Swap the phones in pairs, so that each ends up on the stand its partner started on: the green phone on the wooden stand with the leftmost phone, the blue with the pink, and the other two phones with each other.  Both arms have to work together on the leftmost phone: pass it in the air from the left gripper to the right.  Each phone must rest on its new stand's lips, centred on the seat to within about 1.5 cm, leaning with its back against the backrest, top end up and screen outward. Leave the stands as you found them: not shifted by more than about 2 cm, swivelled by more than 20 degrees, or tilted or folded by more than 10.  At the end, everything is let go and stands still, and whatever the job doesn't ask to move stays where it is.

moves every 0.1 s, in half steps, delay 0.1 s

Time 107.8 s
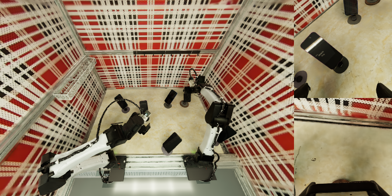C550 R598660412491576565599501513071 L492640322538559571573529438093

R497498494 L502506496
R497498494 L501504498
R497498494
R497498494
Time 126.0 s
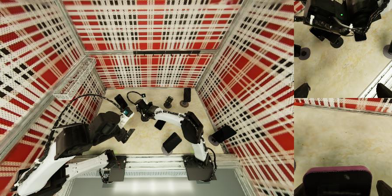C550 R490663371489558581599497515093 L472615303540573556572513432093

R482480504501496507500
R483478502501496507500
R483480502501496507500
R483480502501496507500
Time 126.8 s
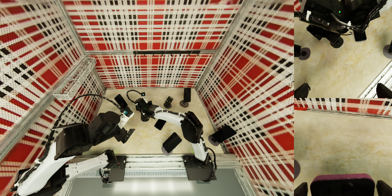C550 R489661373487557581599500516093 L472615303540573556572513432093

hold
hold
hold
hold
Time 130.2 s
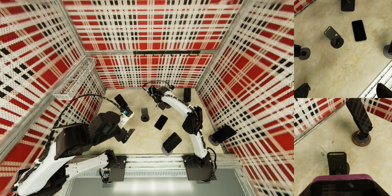C550 R546646377560558555566504425072 L472615303540573556572513432093

R523476494504504484490
R522478498503502486490
R517484498504502488490
R510490498501502494490
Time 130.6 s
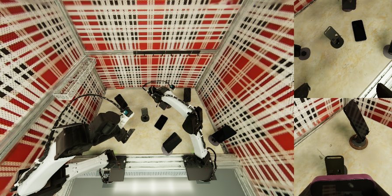C550 R548643376564554556565502424072 L472615303540573556572513432093

R507494499
R504496500
hold
hold
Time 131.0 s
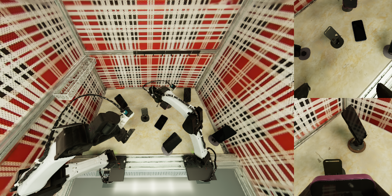C550 R549642376565552555564501423072 L472615303540573556572513432093

R497504501
R496504500
R497504501
R497504501
R497504501
R497504501
R497504501
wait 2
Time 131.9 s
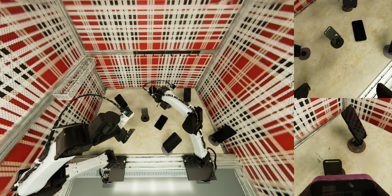C550 R549642376565552555564501423072 L472615303540573556572513432093

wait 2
R504500518503498499490
R509500539505498498490
R525504568507498495490
R538506590510500489490
R552508599510500485490
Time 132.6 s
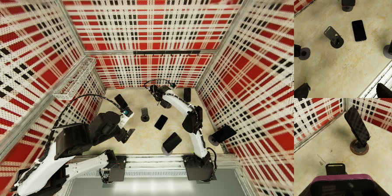C550 R551643382565552556564502423072 L472615303540573556572513432093

R556506600510502481490
R550504585511500483490
R543502572512500486490
R533500553511498492490
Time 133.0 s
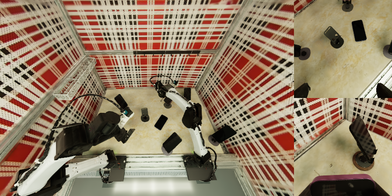C550 R561647395570546555562499422072 L472615303540573556572513432093

R525506538508498493490
R518522525505498494490
R512530520505498496490
R503530511
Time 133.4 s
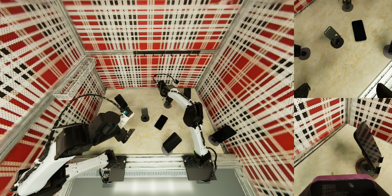C550 R565651400571544556563498422072 L472615303540573556572513432093

R495524504507500499490
R491522500507500499490
R488522496507500499490
R491522495505502498490
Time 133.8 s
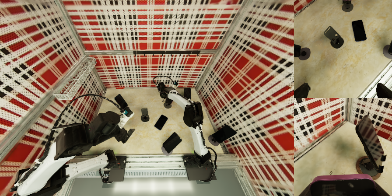C550 R566656401571544556563497422072 L472615303540573556572513432093

R491518495507502499490
R490510497507502499490
R492510498
R494506499
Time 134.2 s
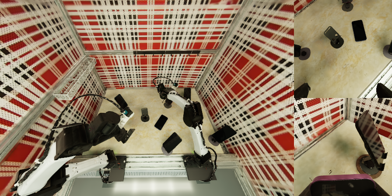C550 R565658400571544555562498422072 L472615303540573556572513432093

R495506497
R495506497
R495506497
R494504499
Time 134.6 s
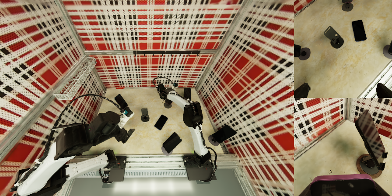C550 R565658400572542556562498422072 L472615303540573556572513432093

R496502500
R498504499500498500523 L506498505
R498504499500498500523 L511498508498498499500
R498504499497498501521 L525500513496498500500
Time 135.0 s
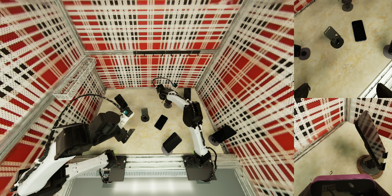C550 R565659400572541556562499421082 L472615303540572556572513432093

R497494501 L535502519493498501500
R487478491501498503500 L552508530489498503500
R476464481503500504500 L565510536486496501500
R465450459500500504500 L573516541484496501500
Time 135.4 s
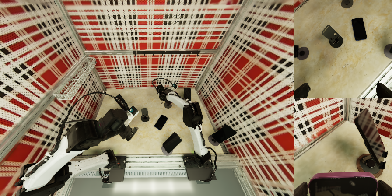C550 R564660399572541556562498422093 L477618306536577553572514432093

R463436442 L577522543482494500500
R512430416495504506500 L579530544481492501500
R565420398492508507500 L579532544481492501500
R610412386490512511500 L578536545482492500500
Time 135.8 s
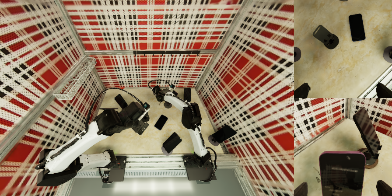C550 R560653389571543556563496423093 L491626314528585545573511432093

R630416386490514515500 L577542547481490501500
R635446386485514519500 L575546546481490501500
R630476386479512518500 L575548546481490501500
R623500386475508521500 L571554546481490501500
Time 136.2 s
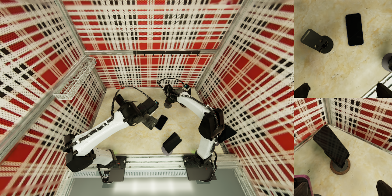C550 R579640374573547550557498418093 L502635321523590538574509434093

R619510386474508523500 L567556544481490501500
R613516383475506525500 L567558544481490501500
R605518386477504526500 L565560543482492504500
R600526383479500527500 L564564542482492504500
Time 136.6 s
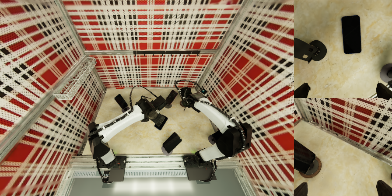C550 R601640354573557538550494414093 L513646329519593531577506436093

R593532384481498531500 L559568542482492504500
R584536384486494531500 L554572540482490504500
R576536386490488531500 L550574538484490505500
R563540384496482525500 L546570533484492505500
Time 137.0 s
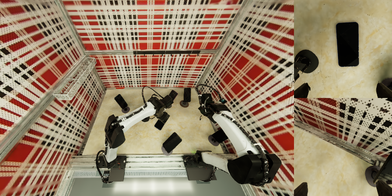C550 R620643333568568528544493410093 L523657336515596525578504438093

R554540384502476522500 L539566529486492506500
R533538400508472511500 L530558525486492504500
R519532417511470501500 L522554518486494504500
R504528454508468497500 L511550510487494507500
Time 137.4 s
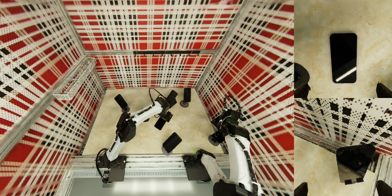C550 R632649307564573526541497409093 L531668342513597521580503440093

R500526479506470497500 L506546505487494507500
R498512508505474498500 L498532499489496508500
R495506522506478501500 L493520496490496506500
R494494529509482500500 L489510494491496504500
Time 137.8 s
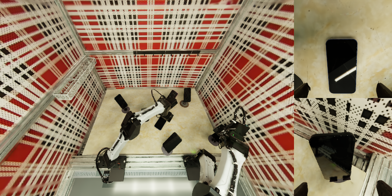C550 R633653299563571531548496412093 L534674345511598519580503440093

R498492526512486499500 L489506492491496504500
R497494523512490499500 L489506492491496504500
R498494521511490501500 L489506492491496504500
R498494517509494500500 L488508493493498505500
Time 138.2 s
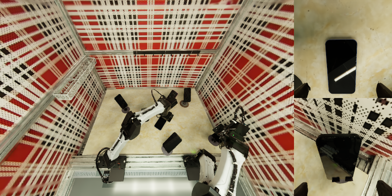C550 R633653301562571534551497414093 L534674344511598518581502441093

R499496511506496501500 L489510492493498505500
R499498506 L492508494495500504500
L496504495
hold
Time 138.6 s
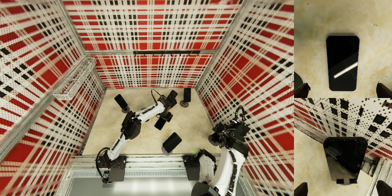C550 R632652303561570538553500415093 L532675344509598515581502442093

hold
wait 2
L507500508507500495500
L513500514512500490500
L517516520516500486500
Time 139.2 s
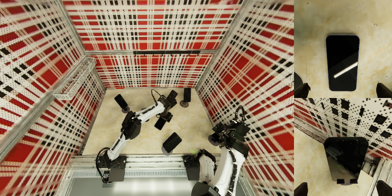C550 R632652303561570538553500415093 L533676344509598515581502442093

L520518526520500483500
L523518533525498479500
L530514538530498477500
L530514541530498477500
